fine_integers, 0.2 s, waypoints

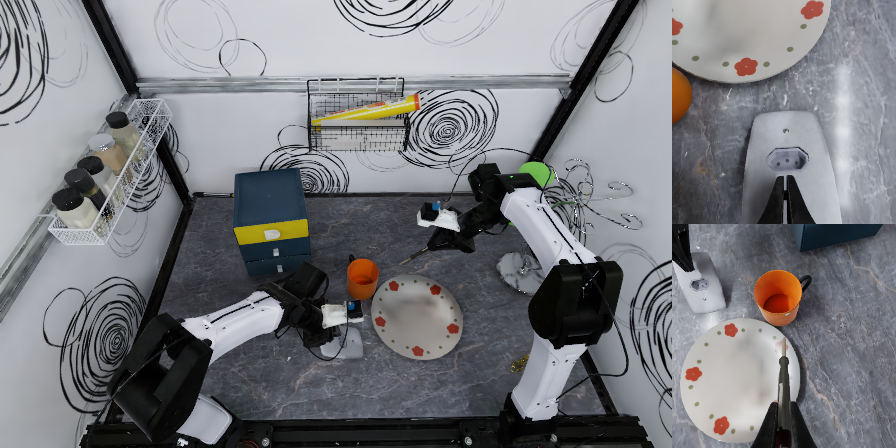R 381 -175 208, 5 59 -81, 100 -9 0, 9. L 216 65 81, 4 -55 -83, -100 -7 0, 5. Camera -119 74 886, 64 -1 -77, -1 -100 1
38106,-17457,20819,-19472,-17822,-6369,908,21636,6460,8059,19637,-18216,5879,465

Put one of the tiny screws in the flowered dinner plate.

38099,-17460,20816,-19472,-17812,-6344,0,22149,4927,9107,18981,-19564,5504,0
